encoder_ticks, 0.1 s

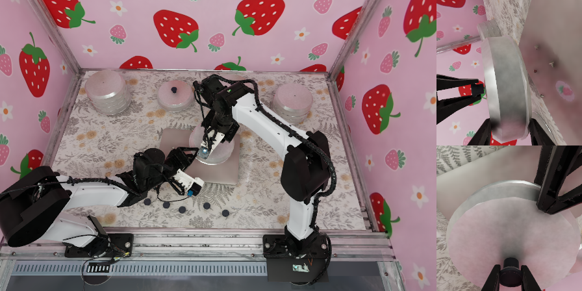R joints 39 108 99 -68 -3 -115, 315 -50 153, 14 18 -97, 45 87 22, 23. L joints -48 82 24 37 -2 105, 266 21 122, 66 -67 -34, -5 42 -91, 41. Camera -144 -49 891, 50 -1 -87, 0 -100 2
2487,3273,3169,1269,2015,745,23,1499,2979,2322,2474,2020,3239,41

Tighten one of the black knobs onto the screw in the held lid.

2483,3280,3179,1260,2006,866,16,1499,2978,2322,2476,2022,3239,30
